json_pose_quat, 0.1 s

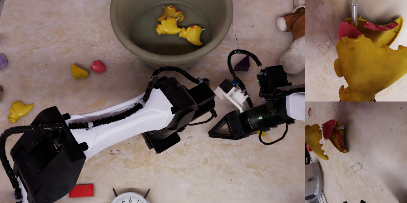R 244 -123 49, -13 81 -58, 33 -51 -79, 14. L 232 44 68, 9 29 -95, -83 -51 -23, 21. Camera -7 -1 850, 39 4 -92, 2 -100 -4
{"right": {"position": [0.244, -0.123, 0.049], "rotation": [0.460, -0.869, -0.180, -0.018], "gripper": 0.014}, "left": {"position": [0.232, 0.044, 0.068], "rotation": [0.150, -0.868, 0.472, 0.031], "gripper": 0.021}}

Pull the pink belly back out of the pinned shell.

{"right": {"rotation": [0.460, -0.869, -0.181, -0.019]}, "left": {"position": [0.218, 0.052, 0.101], "rotation": [0.148, -0.872, 0.466, 0.016], "gripper": 0.011}}
